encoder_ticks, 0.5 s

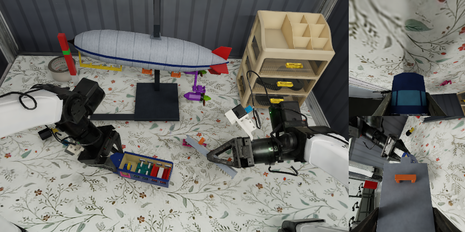R joints 3 68 34 -35 -67 -6, 195 -136 147, 8 93 -35, 45 -35 -82, 66. L joints -24 92 57 -49 30 -99, 228 112 71, -12 -49 -86, 96 -28 2, 42. Camera -122 2 696, 63 -6 -78, -4 -100 5
2079,2816,2432,1654,1280,1980,66,1773,3090,2696,1487,2386,917,42

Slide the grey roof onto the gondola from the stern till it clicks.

2135,2827,2451,1590,1400,1683,55,1773,3097,2697,1488,2386,915,31
